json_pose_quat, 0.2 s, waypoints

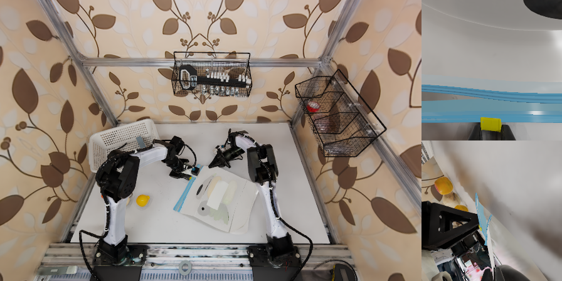R 395 -52 43, -33 84 -43, -23 -52 -83, 1. L 344 65 22, -11 -43 -90, -92 39 -7, 14. Camera -114 -57 882, 63 1 -78, 0 -100 -1
{"right": {"position": [0.395, -0.052, 0.043], "rotation": [0.492, -0.847, 0.018, 0.203], "gripper": 0.001}, "left": {"position": [0.344, 0.065, 0.022], "rotation": [0.168, 0.533, -0.815, 0.152], "gripper": 0.014}}

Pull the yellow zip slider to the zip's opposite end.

{"right": {"rotation": [0.492, -0.849, 0.021, 0.194], "gripper": 0.000}, "left": {"position": [0.294, 0.085, 0.012], "rotation": [0.169, 0.528, -0.818, 0.151], "gripper": 0.009}}
